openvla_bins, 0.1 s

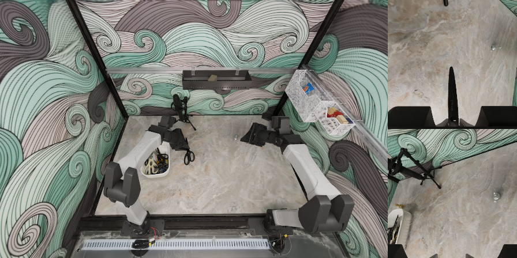R 264 63 809, -48 -11 87, 83 25 49, 40. L -37 107 848, 53 24 81, 80 -48 -37, 15. Camera 878, 0 -65 -76

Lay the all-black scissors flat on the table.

119 129 129 124 116 135 138 134 127 127 130 139 120 0
